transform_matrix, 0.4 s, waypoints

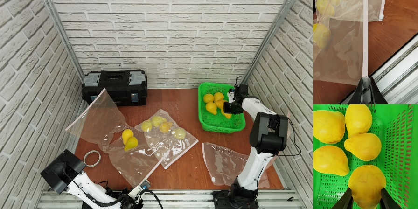R 479 -387 81, 45 -6 -89, -8 -100 2, 41. L 35 157 52, 65 -23 -72, -61 -72 -32, 12. Camera -127 67 883, 63 -1 -78, -1 -100 0
right matrix: 0.891 -0.079 0.447 0.479 -0.059 -0.997 -0.057 -0.387 0.450 0.024 -0.893 0.081; gripper: 0.041
left matrix: 0.450 -0.613 0.650 0.035 -0.652 -0.722 -0.229 0.157 0.610 -0.321 -0.724 0.052; gripper: 0.012

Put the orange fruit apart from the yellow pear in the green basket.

right matrix: 0.896 -0.063 0.440 0.478 -0.056 -0.998 -0.030 -0.382 0.441 0.002 -0.897 0.074; gripper: 0.037
left matrix: 0.449 -0.615 0.648 0.035 -0.649 -0.723 -0.236 0.157 0.614 -0.314 -0.724 0.053; gripper: 0.008
